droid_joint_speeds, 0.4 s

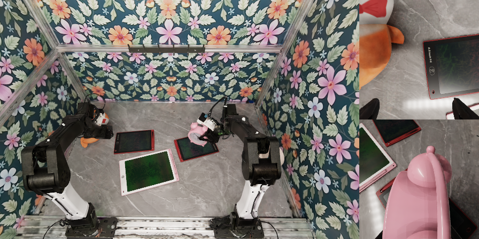R joints 2 107 75 -37 -42 -54, 402 -180 121, 23 68 -69, 92 -39 -8, 49. L joints 7 99 74 -42 5 7, 403 337 116, 38 -4 -92, -4 -100 2, 87. Camera -131 -67 898, 63 1 -78, 1 -100 0

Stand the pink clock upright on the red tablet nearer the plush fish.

[0.60, 0.33, 0.47, 0.06, 0.15, 0.31, 0.59, 0.64, 0.07, -0.08, 0.18, 0.43, 0.75, 0.01]
